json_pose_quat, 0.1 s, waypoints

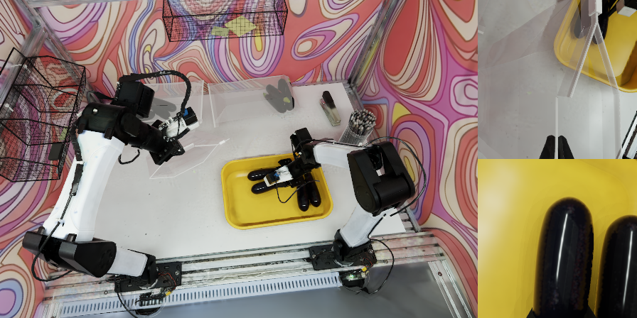R 264 -133 20, -4 62 -78, 93 32 20, 28. L 272 151 279, 20 -44 -88, -90 -43 1, 1. Camera -114 14 865, 50 -3 -86, -10 -99 -3
{"right": {"position": [0.264, -0.133, 0.020], "rotation": [0.200, -0.522, -0.788, -0.260], "gripper": 0.028}, "left": {"position": [0.272, 0.151, 0.279], "rotation": [0.136, 0.819, -0.517, 0.207], "gripper": 0.001}}

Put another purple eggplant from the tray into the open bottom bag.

{"right": {"position": [0.259, -0.132, 0.030], "rotation": [0.207, -0.523, -0.786, -0.257], "gripper": 0.017}, "left": {"position": [0.272, 0.151, 0.280], "rotation": [0.132, 0.821, -0.517, 0.201], "gripper": 0.000}}
